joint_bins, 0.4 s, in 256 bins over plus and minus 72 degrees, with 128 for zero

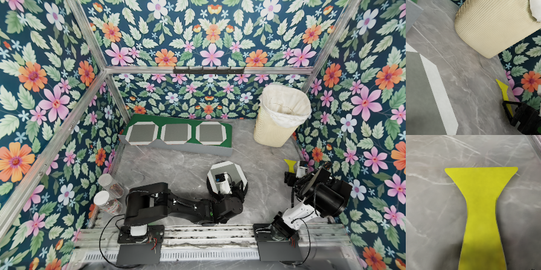R joints -46 93 19 33 -27 -19, 279 -481 25, 78 -15 -60, -22 -97 -4, 70. L joints -85 104 52 29 -51 -64, 173 -129 161, 83 -50 -25, -22 -70 68, 40. Camera -146 42 898, 64 -2 -77, -2 -100 1

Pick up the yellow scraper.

128 146 127 148 129 128 191 119 151 146 150 99 83 108
